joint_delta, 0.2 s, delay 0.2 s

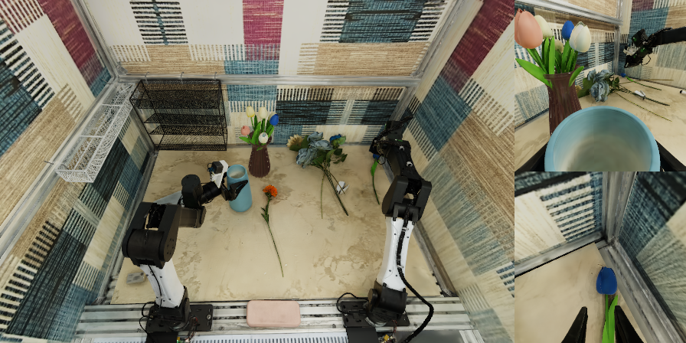R joints -15 148 137 -34 7 9, 636 -507 94, 63 -31 -71, -45 -89 -2, 26. L joints -7 104 42 63 48 -1, 423 125 189, 57 -82 0, -82 -57 1, 77. Camera -115 65 884, 62 -1 -78, -2 -100 0

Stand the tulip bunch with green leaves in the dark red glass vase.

R495603580468499500496 L500500500500500500458
